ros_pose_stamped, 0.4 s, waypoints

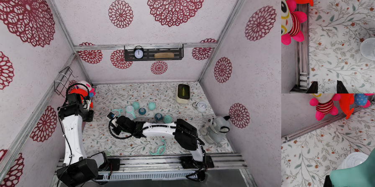R 217 256 162, 41 79 -45, 88 -48 -5, 9. L 233 393 239, 39 15 -91, 0 -99 -16, 28. Camera -138 54 895, 64 0 -76, -3 -100 -2
right_pose: {position: {x: 0.2175, y: 0.2563, z: 0.1623}, orientation: {x: -0.740, y: -0.424, z: -0.438, w: 0.285}}
right_gripper: {position: 0.0093}
left_pose: {position: {x: 0.2328, y: 0.3928, z: 0.2394}, orientation: {x: -0.977, y: 0.015, z: -0.197, w: 0.078}}
left_gripper: {position: 0.0276}

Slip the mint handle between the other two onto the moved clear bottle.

right_pose: {position: {x: 0.2133, y: 0.2864, z: 0.1223}, orientation: {x: -0.741, y: -0.450, z: -0.419, w: 0.271}}
right_gripper: {position: 0.0000}
left_pose: {position: {x: 0.2324, y: 0.3930, z: 0.2388}, orientation: {x: -0.977, y: 0.014, z: -0.196, w: 0.080}}
left_gripper: {position: 0.0283}
